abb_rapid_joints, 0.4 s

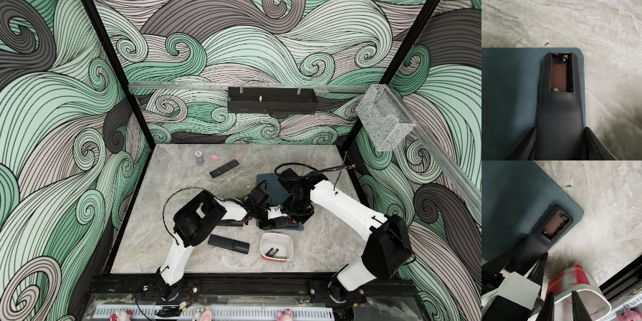R joints 33 93 75 -74 0 81, 230 -156 134, -2 -3 -100, -74 -67 3, 18. L joints -47 122 68 2 30 33, 266 -113 18, -1 -74 -67, -100 1 0, 45. Camera -119 64 901, 64 -1 -77, 1 -100 2
T_ROB_R: MoveAbsJ [32.7,92.5,74.7,-74.0,0.3,80.7], vmax, fine, tool0;
T_ROB_R: g_MoveTo 18.5;
T_ROB_L: MoveAbsJ [-47.0,121.8,67.7,2.4,29.9,32.7], vmax, fine, tool0;
T_ROB_L: g_MoveTo 44.6;

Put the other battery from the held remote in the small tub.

T_ROB_R: MoveAbsJ [32.7,92.4,75.8,-74.2,-1.3,79.5], vmax, fine, tool0;
T_ROB_R: g_MoveTo 18.1;
T_ROB_L: g_MoveTo 40.8;
